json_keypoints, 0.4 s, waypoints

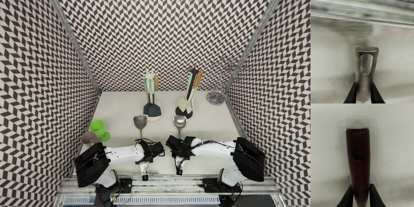R 161 -78 26, 16 3 -99, 16 99 6, 21. L 143 147 22, 22 17 -96, -14 98 15, 20. Camera -111 57 883, 63 1 -78, 0 -100 -2
{"right": {"points": [141.9, -82.3, 144.1, 158.2, -98.5, 24.5, 164.8, -58.1, 27.0]}, "left": {"points": [117.1, 126.4, 137.1, 140.2, 167.0, 24.7, 145.9, 127.6, 18.9]}}

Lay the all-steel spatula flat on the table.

{"right": {"points": [138.5, -89.5, 138.2, 155.0, -103.4, 19.7, 158.2, -83.6, 19.5]}, "left": {"points": [117.1, 126.4, 137.1, 141.6, 157.1, 23.3, 144.4, 137.5, 20.3]}}
